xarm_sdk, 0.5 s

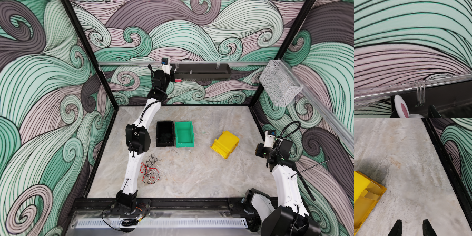R 265 -408 157, 71 -18 -68, -26 -97 -1, 24. L 673 99 412, 95 -27 17, -27 -96 0, 31. Camera -129 61 880, 64 0 -76, 0 -100 0
right.set_servo_cartesian([265.0, -408.1, 156.6, -179.5, -47.0, -15.3])
right.set_gripper_position(219)
left.set_servo_cartesian([672.7, 98.6, 412.1, -0.6, -80.0, 164.9])
left.set_gripper_position(286)

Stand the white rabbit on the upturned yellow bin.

right.set_servo_cartesian([264.9, -408.3, 156.7, -179.5, -47.0, -15.3])
right.set_gripper_position(218)
left.set_servo_cartesian([662.8, 99.9, 442.0, -0.1, -73.8, 164.0])
left.set_gripper_position(171)
